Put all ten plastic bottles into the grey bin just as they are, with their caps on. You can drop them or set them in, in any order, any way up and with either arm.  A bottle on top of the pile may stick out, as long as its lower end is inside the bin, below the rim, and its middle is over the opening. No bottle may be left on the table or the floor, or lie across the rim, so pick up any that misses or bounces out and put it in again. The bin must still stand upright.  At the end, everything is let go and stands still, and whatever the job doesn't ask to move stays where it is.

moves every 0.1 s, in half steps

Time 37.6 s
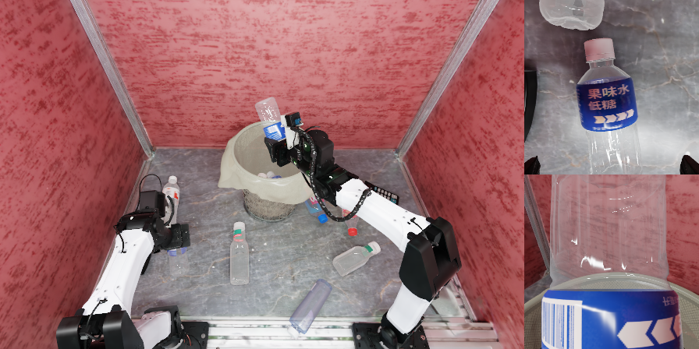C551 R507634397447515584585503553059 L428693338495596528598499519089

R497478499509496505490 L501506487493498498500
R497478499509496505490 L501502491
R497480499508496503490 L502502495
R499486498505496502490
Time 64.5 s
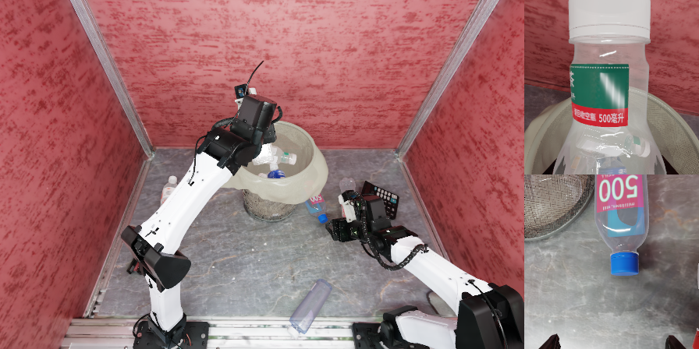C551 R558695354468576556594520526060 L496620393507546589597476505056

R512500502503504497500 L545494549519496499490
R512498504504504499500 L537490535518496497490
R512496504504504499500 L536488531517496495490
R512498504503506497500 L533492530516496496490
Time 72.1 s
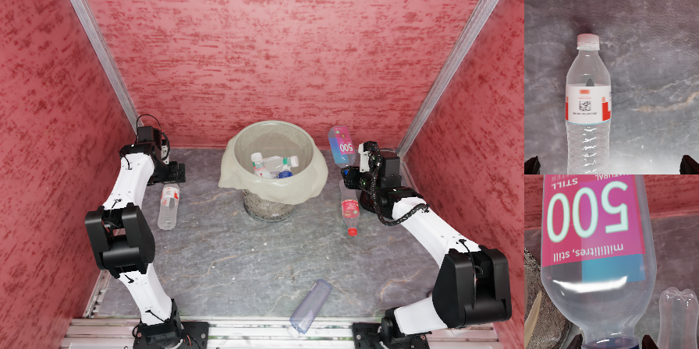C551 R569667391478553582597524511031 L419680390496593538600500510089

R472374511542488492490 L489542483489502494500
R473382508540490493490 L491540482489502494500
R464378508541490495490 L492540484489502494500
R458380504541490495490 L493540483489502494500
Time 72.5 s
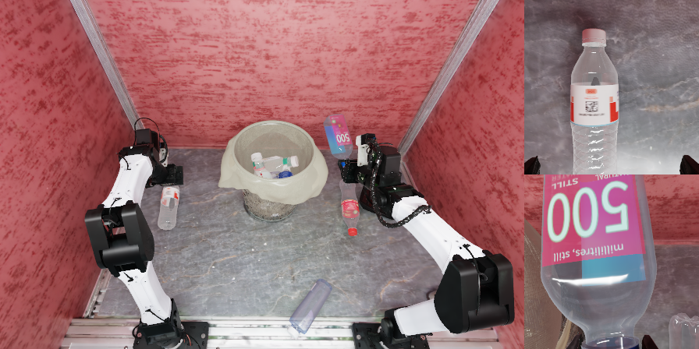C551 R563657392474544586596520518031 L417683389496593536600501509089

R449374503542488496490 L491540482487502494500
R461384500540492497490 L493538481489500494500
R461384498540492497490 L495536483489500494500
R455386496539494500490 L495534481489500494500
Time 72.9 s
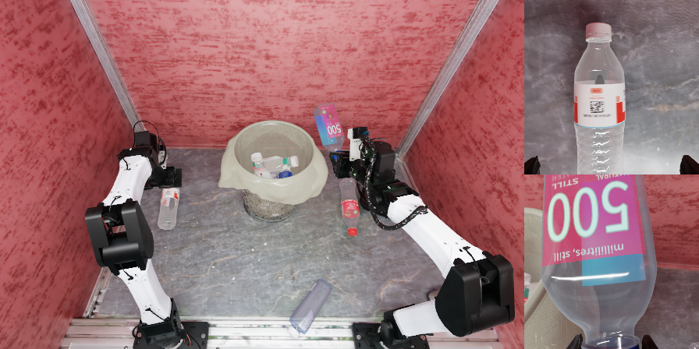C551 R555649392469536588595517526031 L415686389495594534600502509089

R444378494540492499490 L493536481489500494500
R455388494537494501490 L495534481489500494500
R455398494537494501490 L496534480489500494500
R451406496535496501490 L497532482489500494500
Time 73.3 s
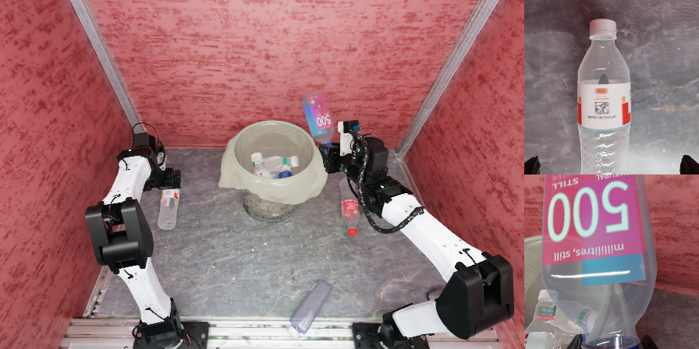C551 R545639392464526590593515533031 L413688389495594533600502509089

R438408495535494501490 L496534480489500494500
R449416496530494501490 L496532480489500494500
R448434499528496500490 L496530480489500494500
R442448501526496496490 L498530479489500494500
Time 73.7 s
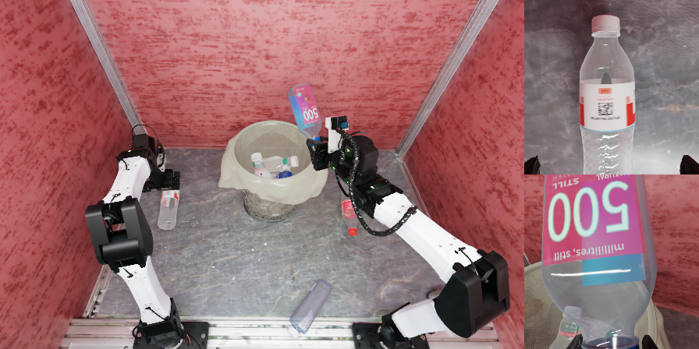C551 R534632390459517590591512539031 L412690389495595531600502508089

R426454499526494496490 L496530480489500494500
R442454499525496497490 L498528479489500494500
R456460498523498497490 L499526481489498494500
R468464500523500497490 L501524480491498493500
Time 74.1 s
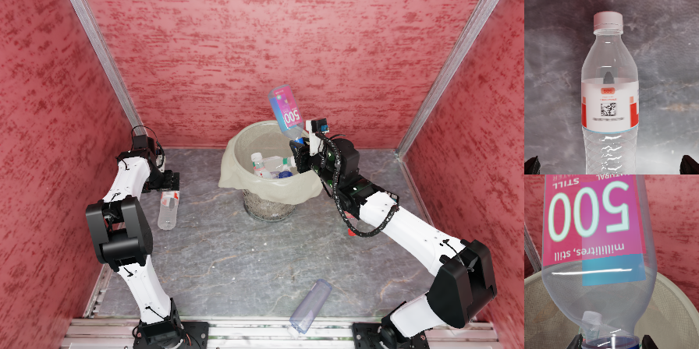C551 R522633390455514588589507545031 L412691389495595530600503508089

R468468500521500498490 L501524480491498493500
R468472500519498499490 L501522480491498493500
R477472501519500499490 L501522480491498493500
R490464502517502500490 L503522480491500493500
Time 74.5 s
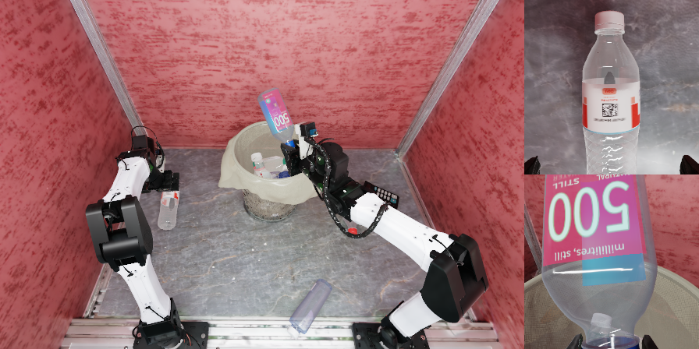C551 R516635389453513587588504547031 L411691389495595530600503508089

R494464500518502502490 L503522480491500493500
R494468500516502502490 L503522480491500493500
R491472499515500500490 L503522480491498493500
R489478500513500501490 L504520483491498493500
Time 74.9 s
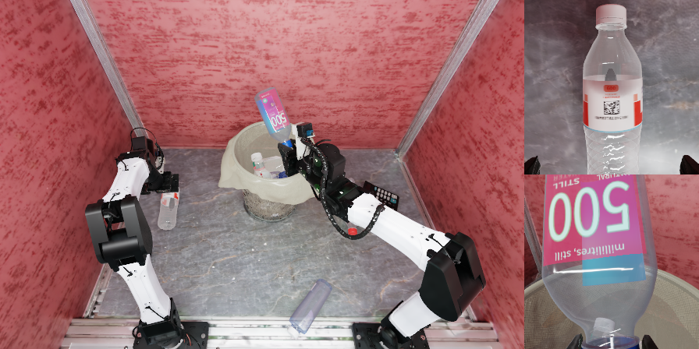C551 R514634389453511587588503547031 L411693388496596529600502508089

R489482500513500499490 L506514487493500494500
R492482501511502500490 L507506491496500495500
R497480499511502500490 L503502492
R503476501512502502490 L502498495
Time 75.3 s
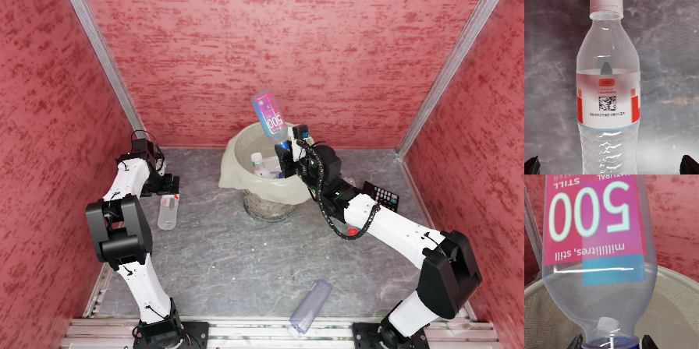C551 R512636389452511587588502548031 L412695386498596526600500508089

R507474502512502502490
R507474502512502502490
R507478502509502501490 L500496500
R506480500509502501490 L500496500
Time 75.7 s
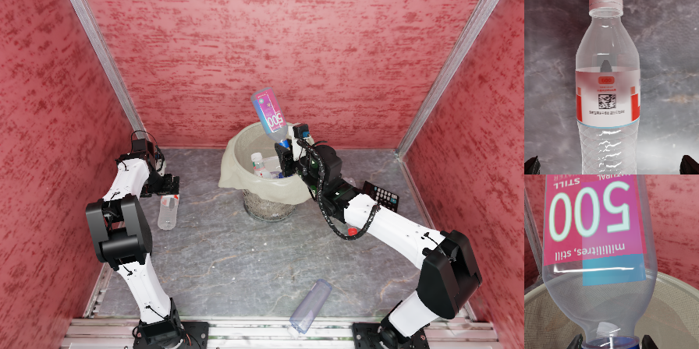C551 R512634389452509588588501548031 L412695386498597526600499508089

R506486500
R506490500 L498496501
R504494499 L499496503
R504498499 L498496501
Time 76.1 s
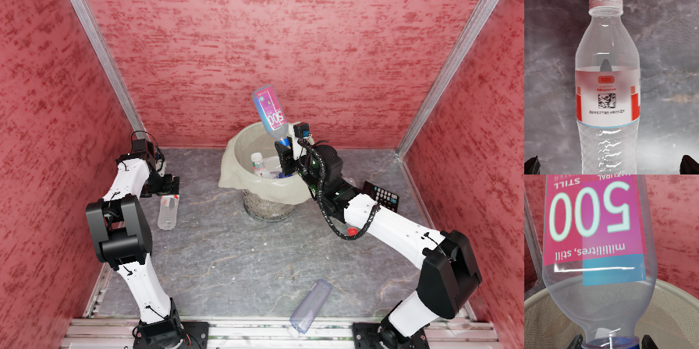C551 R512632389453506588588500547031 L412695386498597526600499508089

R504500499 L499494503
R504500499 L498496501
L499496503
L499496503
L499496503
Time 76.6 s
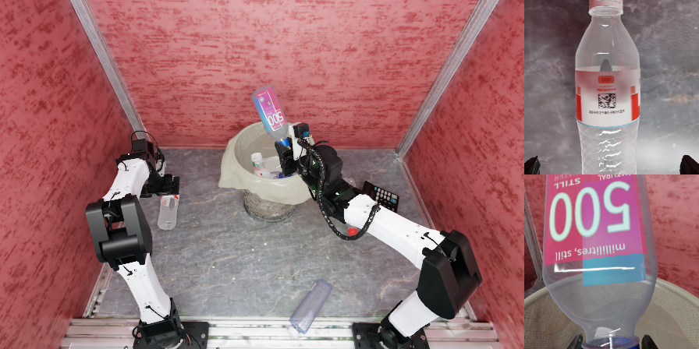C551 R512633389453506588588500547031 L412695386498597526600499508089

R501496497 L499496503
R501498497 L499496503
R501498497 L499496503
L499496503
L498496501
L499496503
L499496503
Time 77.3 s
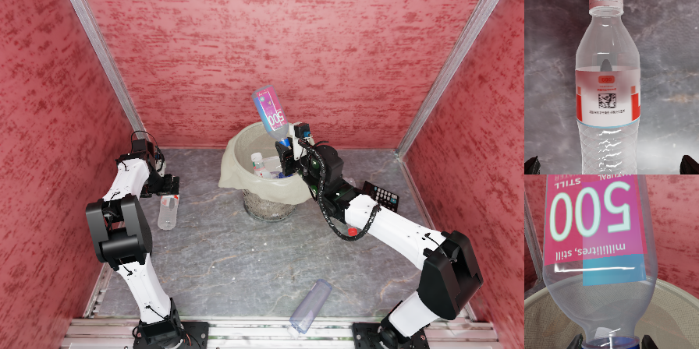C551 R512632389453506588588500547031 L412695386498597526600499508089

L501496502
L501496502
L501496502
R500500500498500501540 L497512508501498502500
R500500500498500501540 L493528516
R510496492497500499540 L494550522501496504500
